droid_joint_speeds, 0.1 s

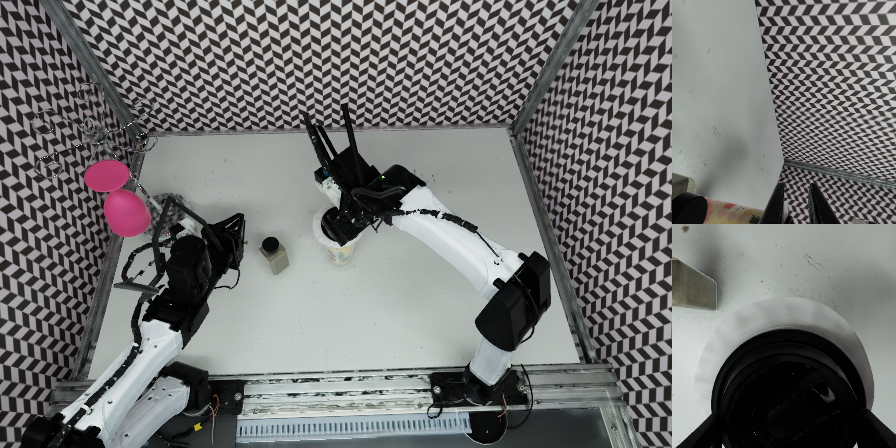R joints 41 102 99 -63 0 -1, 319 -25 193, 29 26 -92, 66 -75 0, 70. L joints -19 52 26 12 -1 -90, 323 198 205, 92 -30 -27, 26 -8 96, 14. Camera -88 5 927, 48 -1 -88, -3 -100 0

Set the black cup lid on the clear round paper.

[0.00, 0.00, 0.00, 0.00, 0.00, 0.00, 0.29, 0.00, 0.00, 0.00, 0.00, 0.00, 0.00, 0.85]
